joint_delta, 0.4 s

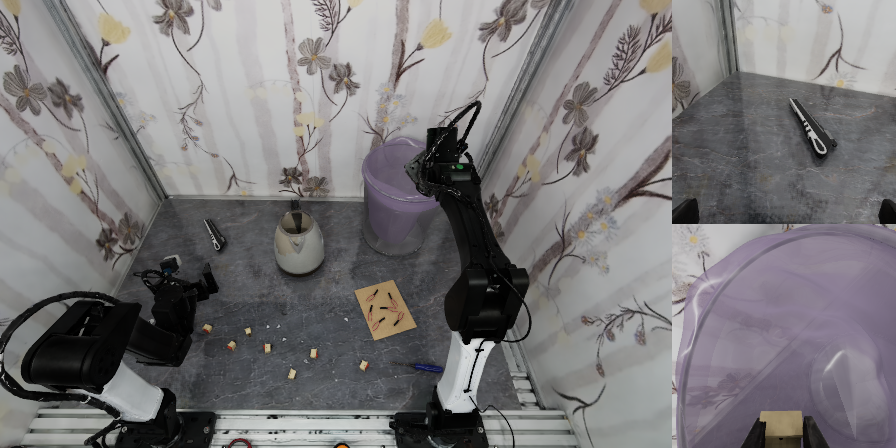R joints 1 112 118 -44 2 50, 551 -287 311, 78 0 -62, -46 -66 -59, 21. L joints -2 93 11 70 -18 -7, 357 335 112, 95 25 -20, 26 -96 6, 96. Camera -114 -52 864, 65 -2 -76, 0 -100 2

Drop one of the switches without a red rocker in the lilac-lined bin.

R501488510545480493479
